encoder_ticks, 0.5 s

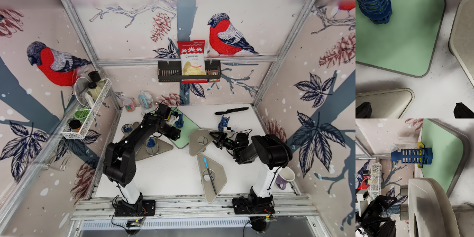R joints 7 110 29 73 -49 83, 373 -135 102, 57 82 -11, -5 -10 -99, 37. L joints -23 98 84 -51 13 8, 362 110 155, 26 -36 -90, -57 -81 15, 88. Camera -131 70 880, 65 1 -76, -1 -100 -2
2126,3297,2373,2882,1494,2991,37,1787,3168,2999,1464,2199,2142,88

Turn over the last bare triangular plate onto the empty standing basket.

2129,3298,2375,2869,1496,2992,0,1787,3168,2999,1464,2199,2142,89
